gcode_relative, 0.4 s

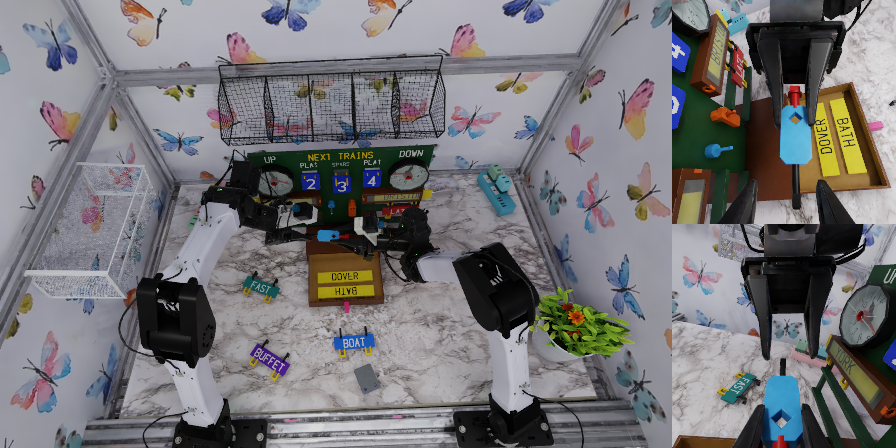R 398 37 188, 9 100 3, 96 -9 26, 25. L 406 106 211, 12 -77 -62, -96 8 -28, 40. Camera -89 36 945, 57 0 -82, -3 -100 -2

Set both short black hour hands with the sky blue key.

T1 G91 G1 X0.0 Y0.0 Z0.0 A0.0 B0.0 C0.0 S13.8
T2 G91 G1 X0.3 Y2.6 Z1.6 A0.2 B-0.2 C-0.2 S39.6
